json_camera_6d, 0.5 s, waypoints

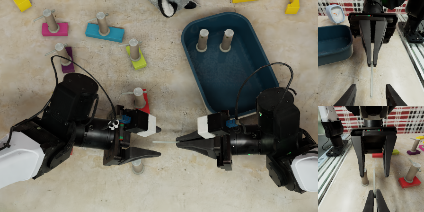R 47 70 776, -98 6 21, 2 -93 36, 3. L -10 69 779, 91 17 38, -3 93 -35, 42. Camera 853, 0 -36 -93
{"right": {"position": [0.047, 0.070, 0.776], "rotation": [-0.214, -0.358, -0.909, 0.020, -0.932, 0.363], "gripper": 0.003}, "left": {"position": [-0.010, 0.069, 0.779], "rotation": [0.418, -0.312, -0.853, -0.026, 0.935, -0.355], "gripper": 0.042}}

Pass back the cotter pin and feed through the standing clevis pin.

{"right": {"position": [0.044, 0.072, 0.776], "rotation": [-0.191, -0.312, -0.931, 0.020, -0.949, 0.314], "gripper": 0.000}, "left": {"position": [-0.027, 0.088, 0.774], "rotation": [0.395, -0.280, -0.875, -0.032, 0.947, -0.318], "gripper": 0.044}}
